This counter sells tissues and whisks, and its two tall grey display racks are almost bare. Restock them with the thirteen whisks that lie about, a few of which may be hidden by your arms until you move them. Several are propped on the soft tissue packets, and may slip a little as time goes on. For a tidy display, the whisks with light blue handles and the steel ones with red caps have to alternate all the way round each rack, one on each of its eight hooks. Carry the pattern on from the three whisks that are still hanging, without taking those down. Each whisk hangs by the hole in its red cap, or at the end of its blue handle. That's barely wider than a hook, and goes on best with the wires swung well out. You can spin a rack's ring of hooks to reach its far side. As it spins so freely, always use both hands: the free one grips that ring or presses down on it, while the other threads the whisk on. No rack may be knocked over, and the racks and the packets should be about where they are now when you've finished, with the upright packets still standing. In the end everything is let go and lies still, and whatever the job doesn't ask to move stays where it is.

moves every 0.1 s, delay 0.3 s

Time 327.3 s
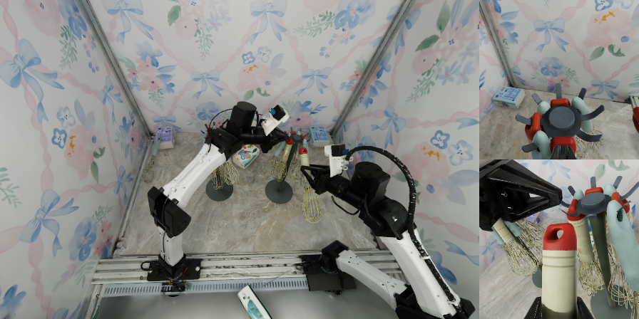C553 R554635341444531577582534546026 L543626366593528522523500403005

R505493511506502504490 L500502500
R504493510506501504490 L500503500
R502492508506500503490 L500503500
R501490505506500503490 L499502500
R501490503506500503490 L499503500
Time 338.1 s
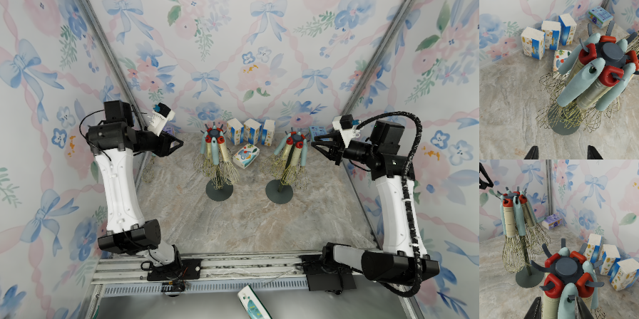C553 R563625360418524553555501584026 L448629362554563556579485440040

L475516518499495504500
L476516520500496504500
L475515523501495505500
L470519527501494506500
L476515524502495505500
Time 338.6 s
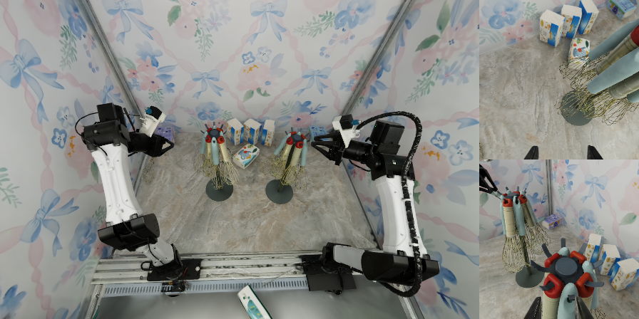C553 R563625360418524553555501584026 L438636366547568556584484448040

L475517526502495505500
L475517527502495505500
L471521531502493505500
L477517527502495504500
L477518528502494504500
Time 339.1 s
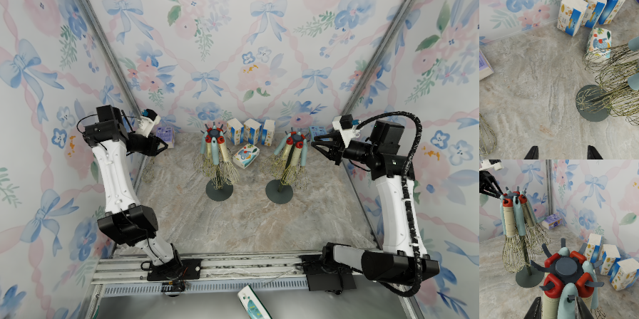C553 R563625360418524553554501584026 L429645372540573556588486455040

L476517530502494505500
L473521532501492505500
L477517528501493504500
L476518528501493504500
L475518529502493504500
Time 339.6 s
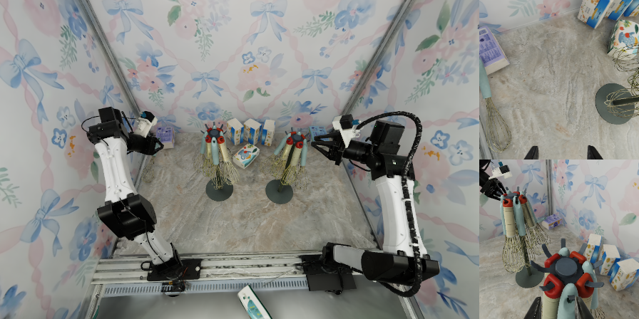C553 R563625360418523553554501584026 L421654380532577555592488462040

L472522532501492505500
L477516528502493504500
L476516529502493504500
L474514531503493505500
L470516535503492505500
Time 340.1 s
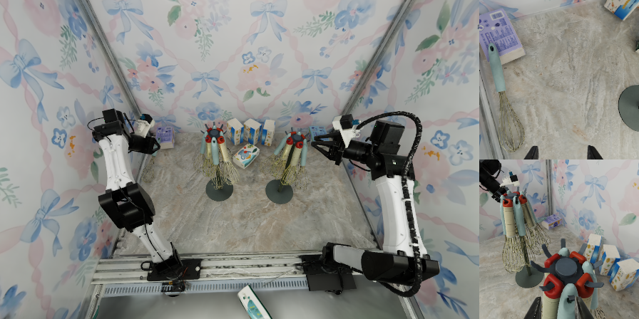C553 R563625360418523553554500584026 L413664387526581553595490469040

L476512530503493505500
L476513529503493505500
L475513530503493505500
L472516535503492505500
L476513530503493504500
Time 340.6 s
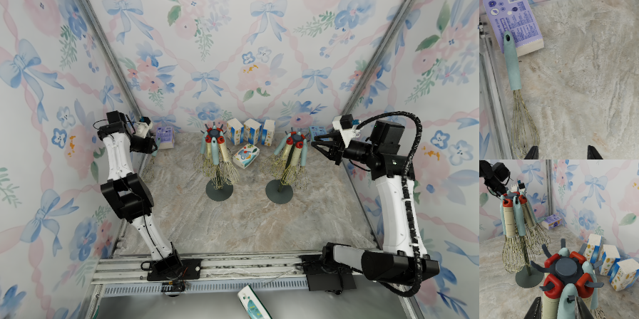C553 R563625360418523553554500584026 L405675394519585549597492477040

L478517528503494504500
L478517529503494504500
L476520535504494504500
L480516530504495504500
L484519527504496503500
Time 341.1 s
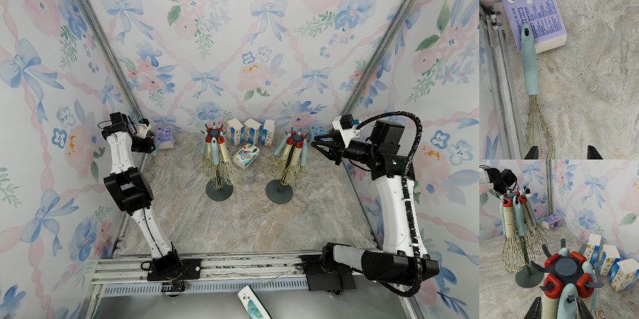C553 R563625360418523553554500584026 L397686402511588547599495485040

L487516525505498502500
L488514528506498502500
L489513528506499502500
L490510524506499502500
L492506521506499502500
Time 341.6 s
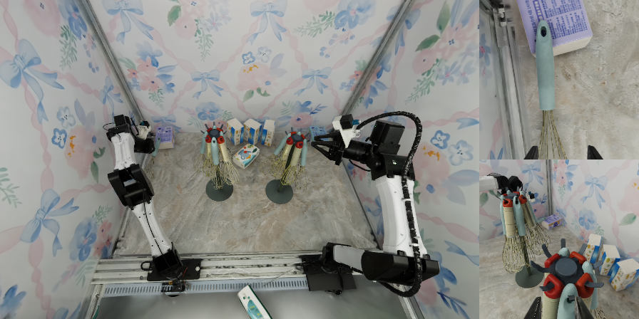C553 R563625360418523553554500584026 L391696409508589545599497489040

L494503519506499501500
L494501519506499501500
L494502519506499501500
L495503518505499501500
L495503517505499501500
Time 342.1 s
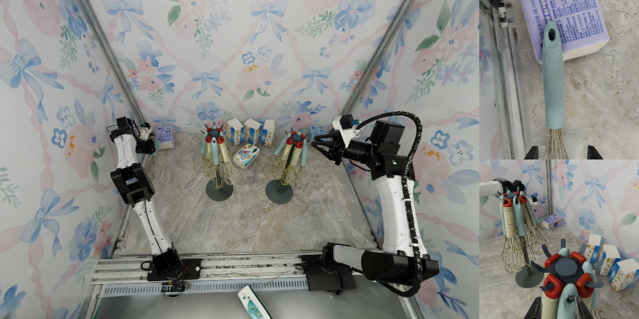C553 R563625360418523553554500584026 L389702413507589546599498490040

L496503517505499501500
L497501514505500501500
L497498514505500501500
L497496513505500501500
L498496513505500501500
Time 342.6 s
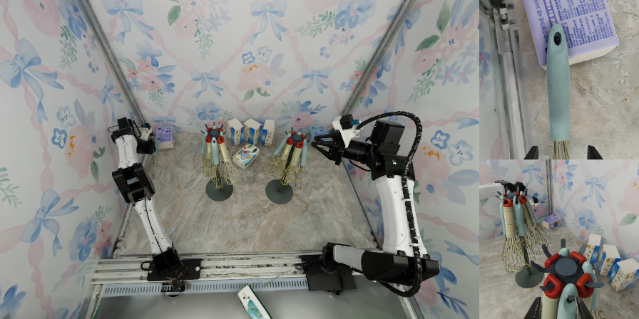C553 R563625360418523553554500584026 L388705415507589546599498490040

L499497511504500501500
L499497510504500501500
L499497509504500501500
L500498507503500500500
L501498505
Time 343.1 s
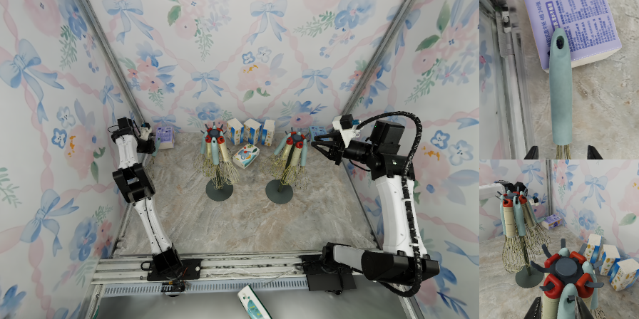C553 R563625360418523553554500584026 L387705416506588547600499490040

L502500503
L502500502
L502499501
L502499500
L503500499
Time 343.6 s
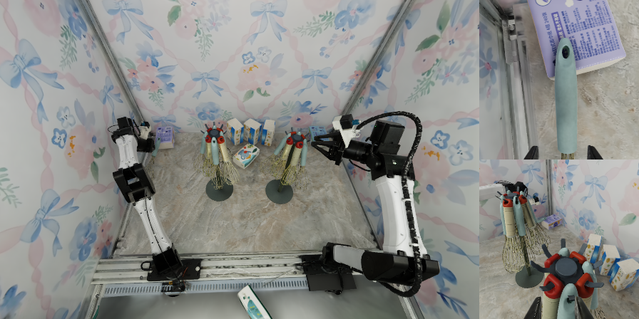C553 R563625360418523553554500584026 L386705418505587549600500491040

L502501498
L502501498
L501501498
L502501498
L501501498
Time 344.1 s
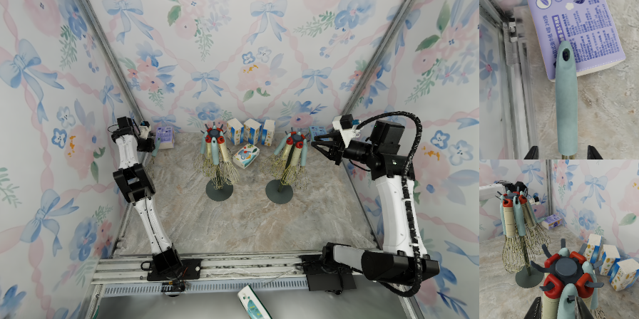C553 R563625360418523553554500584026 L386704419505586550600500491040

L501501498
hold
L500498500
L500496500
L500496500
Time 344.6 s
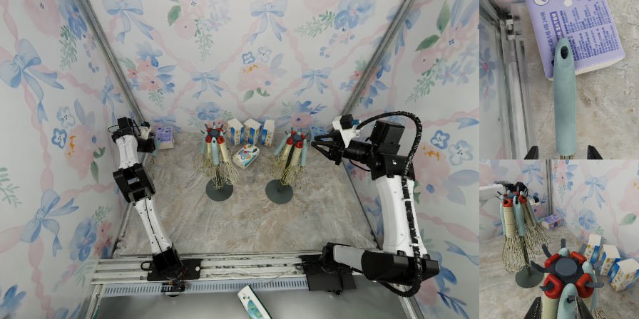C553 R563625360418523553554500584026 L387705418506587549600499490040

R496502502499498500500 L502501506505499500500
R492503505498496500500 L504506511510499500500
R493506508497497500500 L504509515512498500500
R497509509496498500500 L501498523516498502500
R500509506497500500500 L498484529518498503500
R501509507497500500500 L498480526516499503500
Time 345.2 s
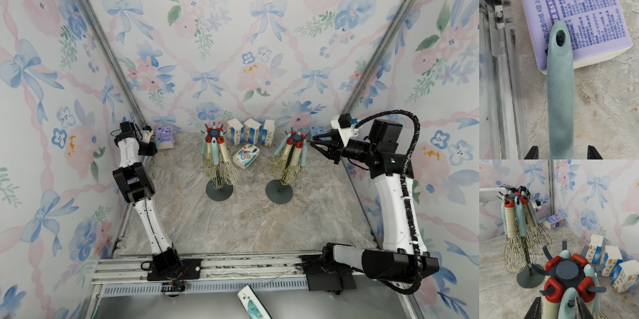C553 R562625361418524552553501585026 L388711417507587548600496491040

R501509506497500500500 L497479522512499503500
R501510508496500500500 L497483517509500503500
R501508506 L498485512507500502500
R500505503 L498489512506500502500
L499493511505500502500
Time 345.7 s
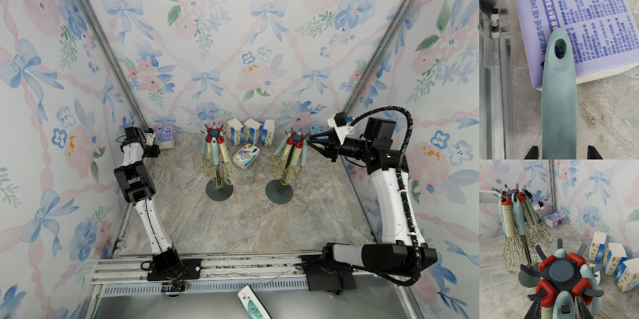C553 R561628364417525549552505585026 L389717422507582556600497493040

L499497511504500502500
L499500511504500501500
L499500509503500501500
L498501508
L498501507
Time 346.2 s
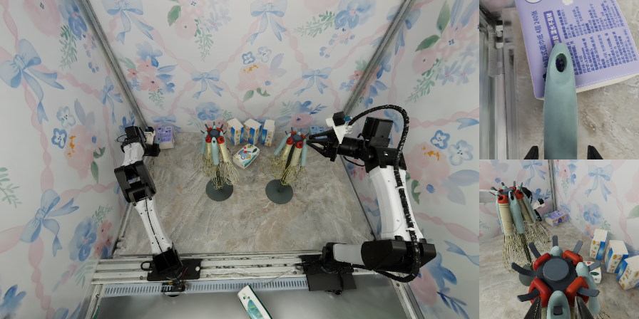C553 R561629366417526549552507585026 L389716424506581559600498492040

L498502507
L498501507
L498501507
L499502506
L499503503
L500503501
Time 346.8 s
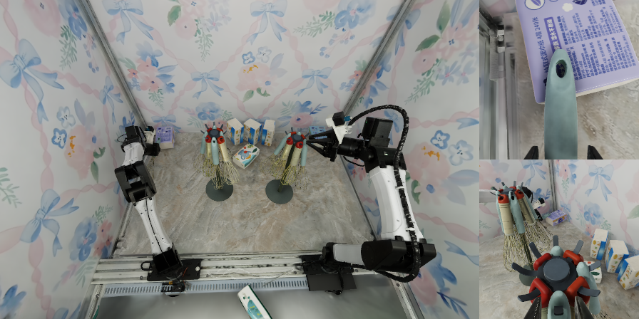C553 R561629365417526548552507585026 L388715425505580560600499492040

hold
hold
hold
hold
R500499500500500500474 L500500500500500500460
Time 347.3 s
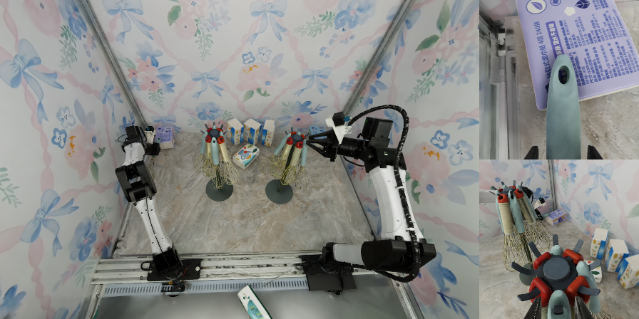C553 R561629365417527548552507585026 L388716426505579561600499492040

R500500500500500500474 L500500500500500500460
R500500500500500500491 L500500500500500500477
R500500500500500500494 L500500500500500500477
R500500500500500500494 L500500500500500500477
R500500500500500500494
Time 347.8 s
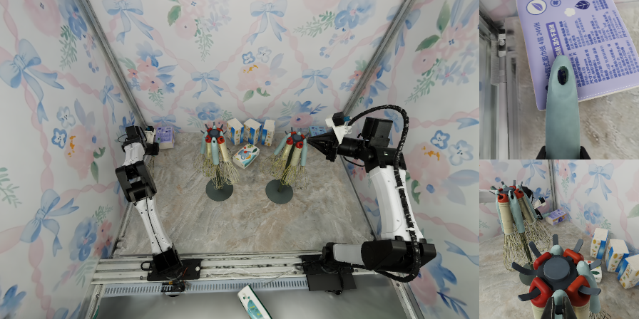C553 R561629365417527548552507585006 L388716426505579561600499492024

L501485496
R500501500 L502471492
L503469491
L504455488
L504441486
L505429485
L503432489504500502490
L506433485504500502490
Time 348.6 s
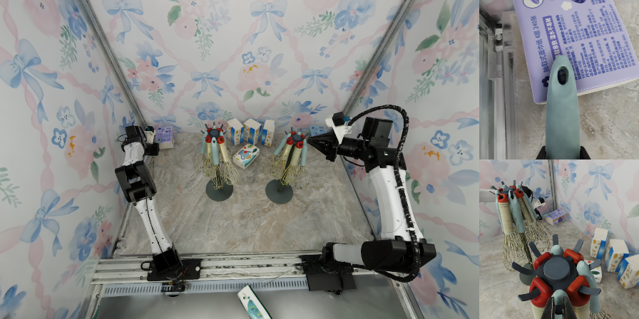C553 R561629365417527548552507585006 L389715424506581558600498492024

L508437480503500501490
L511438475
L509447479
L513450475503501500490
L516453471503502499490
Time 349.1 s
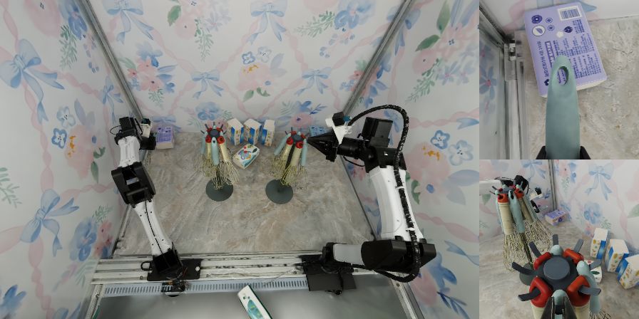C553 R561629365417527548552507585006 L390698421505580560600499492024

L520452465503503498490
L517456473504502499490
L518456472505503499490
L520460468505503499490
L524461463504503498490
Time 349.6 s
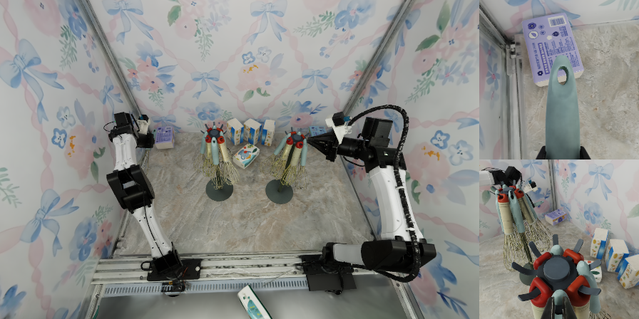C553 R561629365417527548552507585006 L394687414507580560600498492024

L519463471505503499490
L520460472506503500490
L522462469505503499490
L525464463504504498490
L520466470505503499490
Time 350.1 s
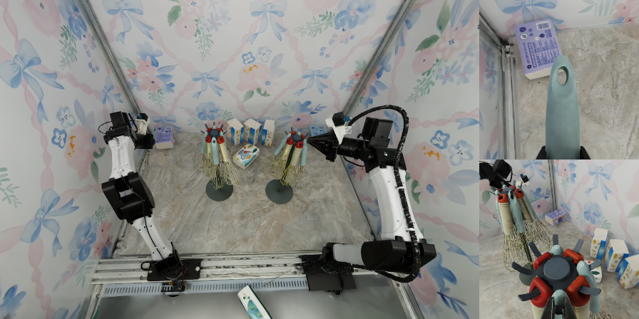C553 R561629365417527549552507585006 L401675403509577563599497489024

L521466469505503499490
L522467467504503498490
L526467462503504498490
L521471468503503498490
L522470466503503498490
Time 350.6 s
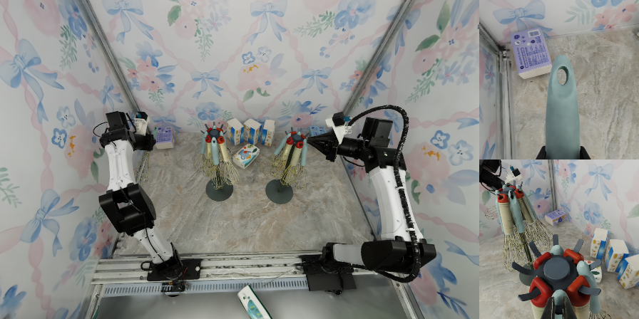C553 R561629365417527549552507585006 L407665394511574567599497487024

L523472465503503498490
L527471460503504497490
L523475466502503497490
L524473466503503497490
L526475466503503497490
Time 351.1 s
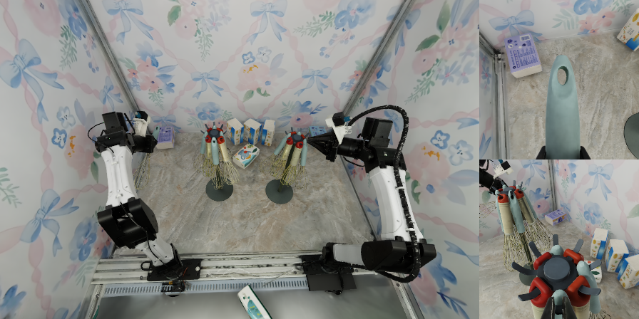C553 R561629365417527549552507585006 L413656386514571569599496484024

L529474462503504497490
L524477467502503498490
L525477466503503498490
L527479466502503497490
L532476463503503497490
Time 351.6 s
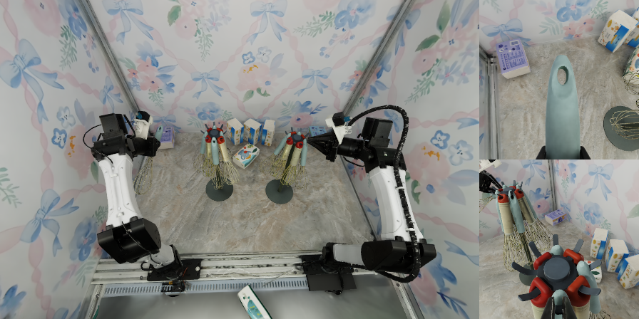C553 R561629365417527549552507585006 L423646375518568571598495480024

L526480468502503497490
L527481468503502497490
L528483469502502497490
L533480466503502497490
L525484471502501499490
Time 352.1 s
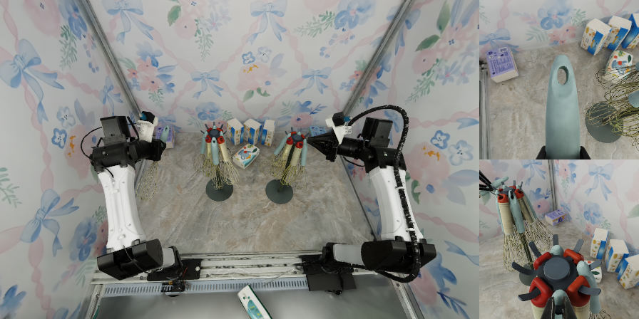C553 R561629365417527549552507585006 L432638366522564573597494476024

L523485471503500499490
L524486473502499499490
L530484471503500499490
L522487475503499499490
L520487477504497499490
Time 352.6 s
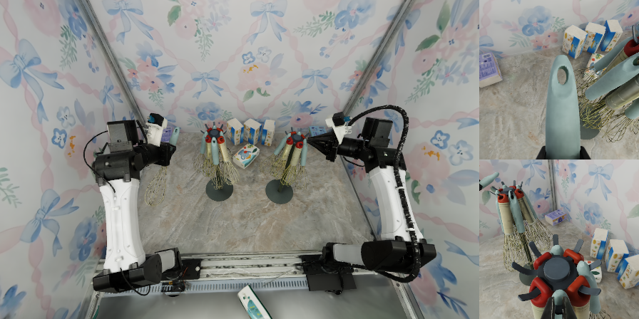C553 R561629365417527549552507585006 L444632359528561574595492470024

L521488478504496499490
L530487477504498499490
L518489483504496499490
L515490487505494499490
L518489489506493499490
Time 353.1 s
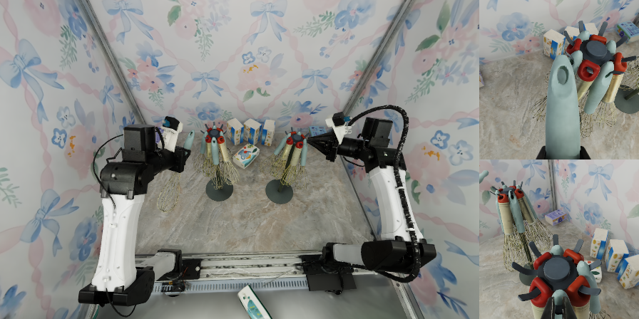C553 R561629365417527548552507585006 L460628350535559573592491463024

L528487487508495498490
L516488492507494498490
L513489497508491497490
L516489499508491497490
L528490495508495496490
